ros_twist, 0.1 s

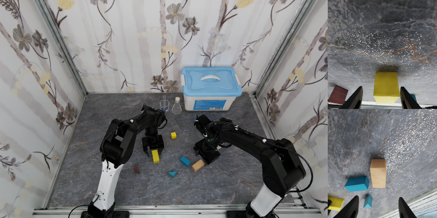R 241 -122 85, -11 14 -98, -82 -57 1, 55. L 298 110 29, -35 -5 -93, 19 -98 -1, 56. Camera -124 61 905, 63 0 -77, 0 -100 0

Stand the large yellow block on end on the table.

right_twist: {linear: {x: 0.000, y: 0.000, z: 0.000}, angular: {x: 0.00, y: 0.00, z: 0.00}}
right_gripper: {position: 0.055}
left_twist: {linear: {x: 0.004, y: 0.006, z: -0.003}, angular: {x: 0.00, y: 0.00, z: 0.00}}
left_gripper: {position: 0.056}
